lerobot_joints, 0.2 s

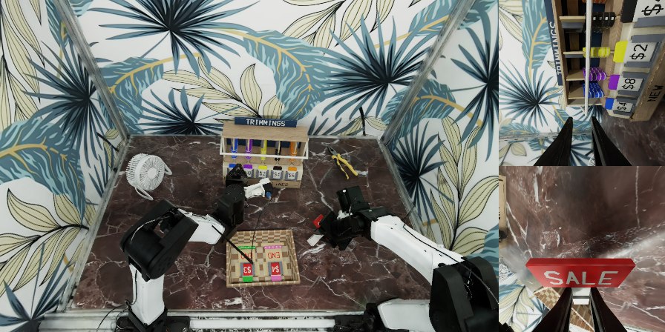R joints 13 77 42 -36 -18 62, 253 -187 62, 22 39 -89, -65 -63 -43, 21. L joints -40 109 48 59 -36 90, 439 74 163, 100 -6 -7, -7 0 -100, 24. Camera -115 58 879, 62 -2 -78, -1 -100 2
{"right_j1.pos": 13.4, "right_j2.pos": 76.7, "right_j3.pos": 42.4, "right_j4.pos": -36.2, "right_j5.pos": -17.7, "right_j6.pos": 61.6, "right_grip.pos": 24, "left_j1.pos": -39.6, "left_j2.pos": 108.8, "left_j3.pos": 47.8, "left_j4.pos": 59.1, "left_j5.pos": -36.3, "left_j6.pos": 89.6, "left_grip.pos": 27}

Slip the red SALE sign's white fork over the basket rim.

{"right_j1.pos": 13.7, "right_j2.pos": 69.7, "right_j3.pos": 37.3, "right_j4.pos": -28.6, "right_j5.pos": -21.7, "right_j6.pos": 49.9, "right_grip.pos": 12, "left_j1.pos": -39.6, "left_j2.pos": 108.8, "left_j3.pos": 47.8, "left_j4.pos": 59.1, "left_j5.pos": -36.3, "left_j6.pos": 89.6, "left_grip.pos": 27}
